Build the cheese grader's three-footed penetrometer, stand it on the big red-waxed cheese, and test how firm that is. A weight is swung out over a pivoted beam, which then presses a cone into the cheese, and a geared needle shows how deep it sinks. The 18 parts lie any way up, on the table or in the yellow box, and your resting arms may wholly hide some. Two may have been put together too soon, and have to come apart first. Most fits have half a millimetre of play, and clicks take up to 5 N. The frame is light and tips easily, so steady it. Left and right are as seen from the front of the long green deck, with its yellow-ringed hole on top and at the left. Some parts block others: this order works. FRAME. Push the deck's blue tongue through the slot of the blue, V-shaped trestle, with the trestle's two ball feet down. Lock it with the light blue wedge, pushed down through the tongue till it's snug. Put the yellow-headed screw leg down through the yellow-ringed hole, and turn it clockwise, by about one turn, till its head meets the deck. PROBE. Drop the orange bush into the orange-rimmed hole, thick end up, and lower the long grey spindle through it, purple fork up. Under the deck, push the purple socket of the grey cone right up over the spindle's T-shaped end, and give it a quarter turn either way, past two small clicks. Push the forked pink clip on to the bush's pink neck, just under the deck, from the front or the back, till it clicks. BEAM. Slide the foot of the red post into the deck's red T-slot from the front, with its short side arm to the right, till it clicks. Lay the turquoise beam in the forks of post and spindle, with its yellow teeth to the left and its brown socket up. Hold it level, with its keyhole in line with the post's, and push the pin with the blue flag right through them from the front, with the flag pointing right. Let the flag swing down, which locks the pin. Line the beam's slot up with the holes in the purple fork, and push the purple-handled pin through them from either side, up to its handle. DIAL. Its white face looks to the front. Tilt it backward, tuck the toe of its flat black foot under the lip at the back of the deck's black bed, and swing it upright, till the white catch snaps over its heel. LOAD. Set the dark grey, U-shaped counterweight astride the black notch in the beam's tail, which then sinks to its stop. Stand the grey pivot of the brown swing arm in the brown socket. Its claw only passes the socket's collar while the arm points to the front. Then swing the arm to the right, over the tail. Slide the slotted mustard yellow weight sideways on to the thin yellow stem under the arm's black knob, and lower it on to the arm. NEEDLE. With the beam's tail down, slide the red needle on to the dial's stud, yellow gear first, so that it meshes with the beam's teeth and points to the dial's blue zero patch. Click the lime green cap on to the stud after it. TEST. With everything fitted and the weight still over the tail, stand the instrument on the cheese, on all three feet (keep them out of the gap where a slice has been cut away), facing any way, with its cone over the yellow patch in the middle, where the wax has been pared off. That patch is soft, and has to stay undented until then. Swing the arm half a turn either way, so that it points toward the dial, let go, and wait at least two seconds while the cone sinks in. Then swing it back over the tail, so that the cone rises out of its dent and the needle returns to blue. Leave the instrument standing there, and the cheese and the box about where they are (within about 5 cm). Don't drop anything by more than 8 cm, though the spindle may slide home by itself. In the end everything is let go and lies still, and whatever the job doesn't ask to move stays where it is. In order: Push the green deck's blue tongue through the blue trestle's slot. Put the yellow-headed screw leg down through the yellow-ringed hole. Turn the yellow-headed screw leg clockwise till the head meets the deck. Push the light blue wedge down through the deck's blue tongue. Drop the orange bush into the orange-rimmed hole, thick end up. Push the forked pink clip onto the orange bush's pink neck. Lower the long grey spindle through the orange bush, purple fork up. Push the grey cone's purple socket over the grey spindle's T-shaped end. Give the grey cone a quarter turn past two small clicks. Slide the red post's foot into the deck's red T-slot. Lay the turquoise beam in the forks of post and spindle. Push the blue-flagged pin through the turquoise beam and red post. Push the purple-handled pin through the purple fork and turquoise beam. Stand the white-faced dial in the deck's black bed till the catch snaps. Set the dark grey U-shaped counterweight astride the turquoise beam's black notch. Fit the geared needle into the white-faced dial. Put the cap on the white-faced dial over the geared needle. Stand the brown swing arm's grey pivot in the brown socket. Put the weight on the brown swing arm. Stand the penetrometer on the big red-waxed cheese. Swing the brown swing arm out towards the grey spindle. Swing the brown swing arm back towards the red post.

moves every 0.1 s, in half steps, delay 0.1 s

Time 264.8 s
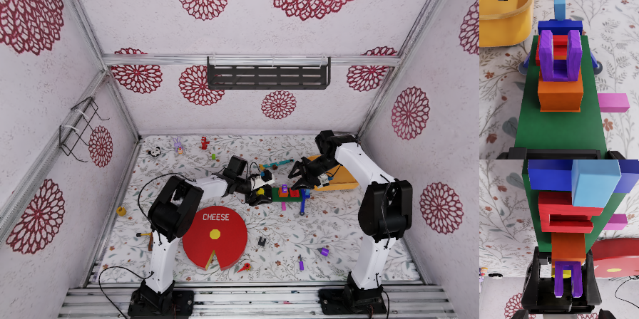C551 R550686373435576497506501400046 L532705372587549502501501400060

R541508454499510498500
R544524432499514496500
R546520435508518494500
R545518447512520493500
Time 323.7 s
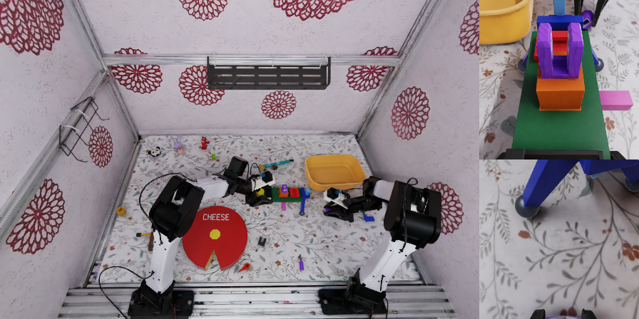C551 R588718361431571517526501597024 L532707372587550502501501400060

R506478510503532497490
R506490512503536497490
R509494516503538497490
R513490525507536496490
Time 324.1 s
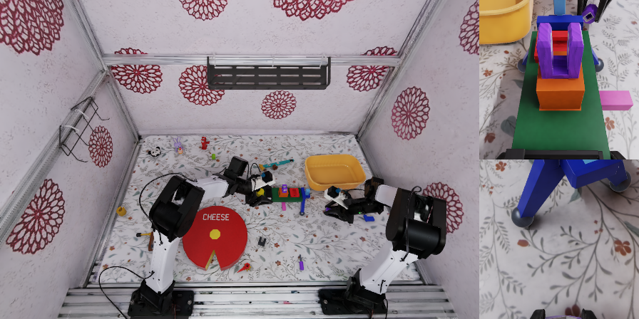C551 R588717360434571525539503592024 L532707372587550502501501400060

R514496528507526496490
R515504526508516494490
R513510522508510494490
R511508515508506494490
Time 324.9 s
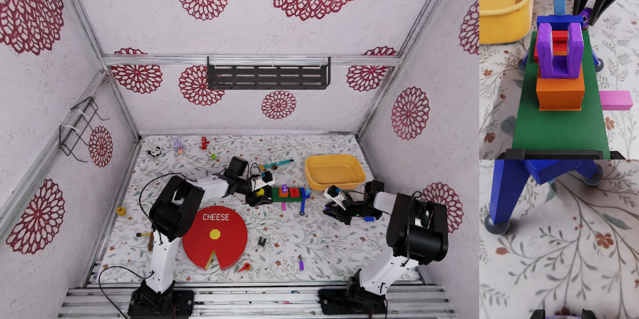C551 R588718362438570535551502586024 L532707372587550502501501400060

R508516508501500494490
R508510508503500495490
R510504509504500493490
R508502508504500493490
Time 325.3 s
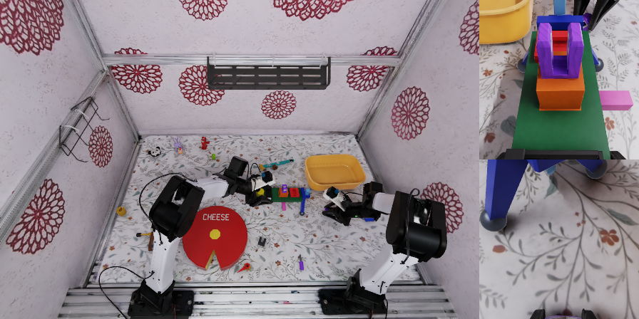C551 R588720362438570535551503586024 L532707372587550502501501400060

R508502508504500493490
R508502508504500493490
R509502506503500495490
R507502506
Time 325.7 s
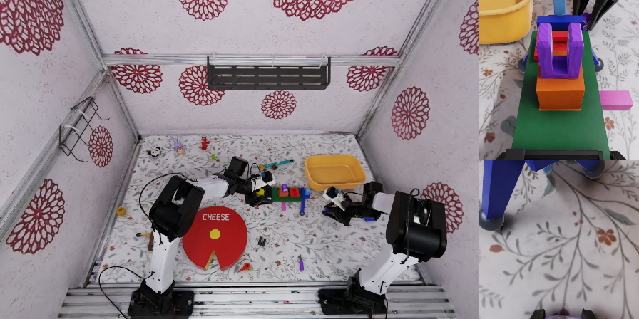C551 R588720362438571535551502586024 L532707372587550502501501400060

R505502503
R505502503
R505502503
R504502501
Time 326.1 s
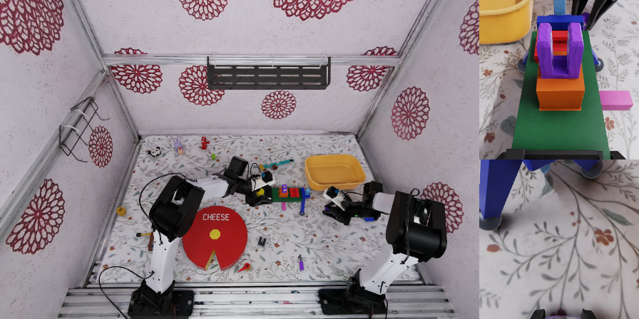C551 R588720363439571535551501586024 L532707372587550502501501400060

R504502501
R504502501
R504502501
R504502501
R504502501
R500498500500500498516
R498496500500500500516
R496494499500500502512
R490490498501500506500
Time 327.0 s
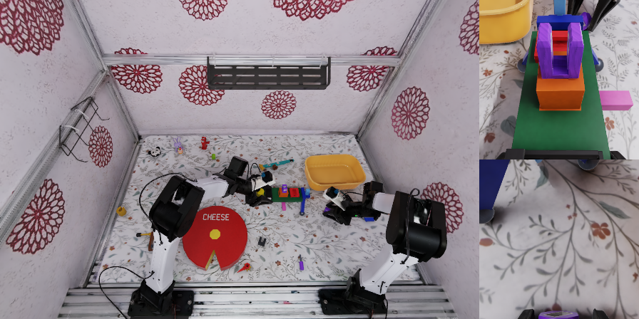C551 R590721363442573536552499586038 L532707372587550502501501400060

R488490497500500508500
R488488497500498508500
R488488497500498508500
R488488497500498508500
R490488500502500509500
R490490500501500506500
R492492498
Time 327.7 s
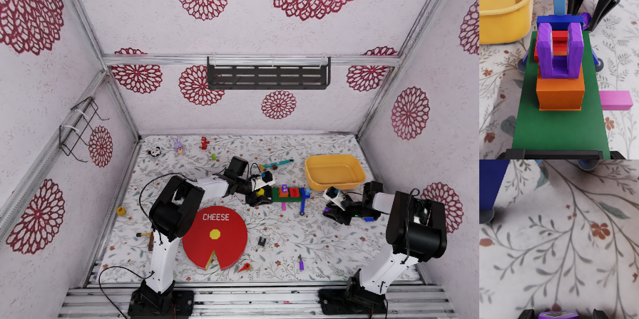C551 R589721363441572536551499586038 L532707372587550502501501400060

R494494499
R497494497
R499496498
hold
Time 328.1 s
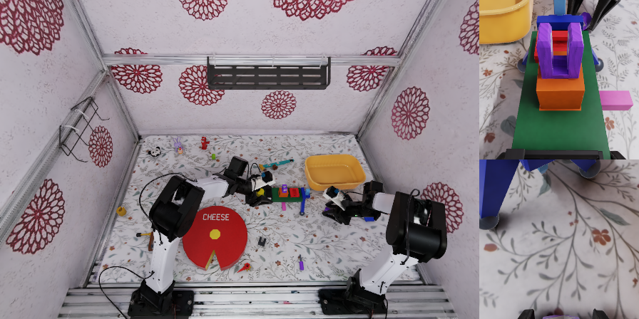C551 R589720363440571536551500586038 L532707372587550502501501400060

hold
R505496495500500500508
R512488494500500500508
R523478489
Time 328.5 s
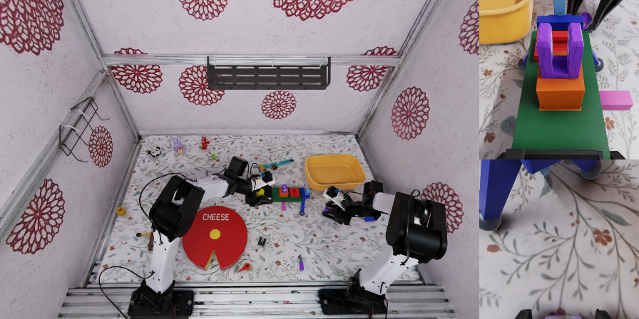C551 R588720362439571536551501586044 L532707372587550502501501400060

R532468487
R540462487
R539460484
R536462479
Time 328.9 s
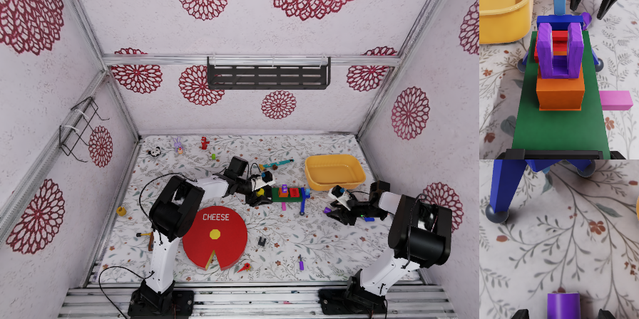C551 R592716361440571536552501585046 L532707372587550502501501400060

R534462477
R524478485
R512496491
R503510495
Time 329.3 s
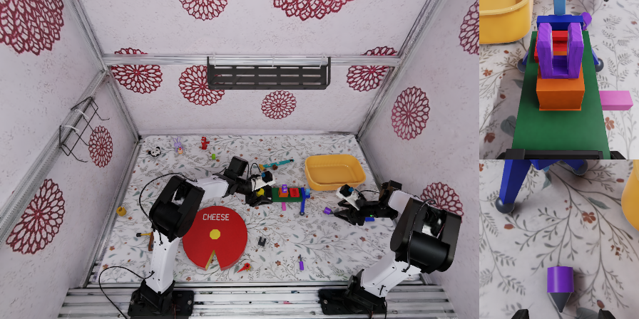C551 R597711358440571536552501585046 L532707372587550502501501400060

R502516499504498501500
R502516499
R504516499
R506512501
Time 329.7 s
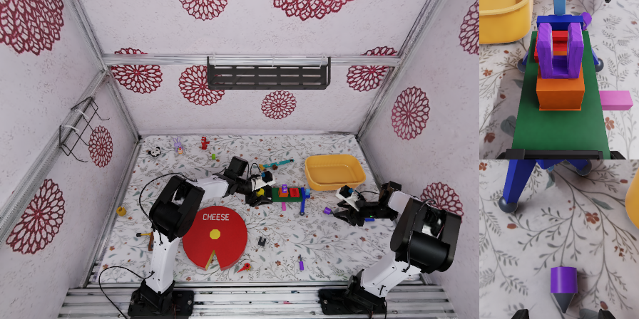C551 R596711358439571536552500586046 L532707372587550502501501400060

R506512501
R506512499
R506512499
R505512497
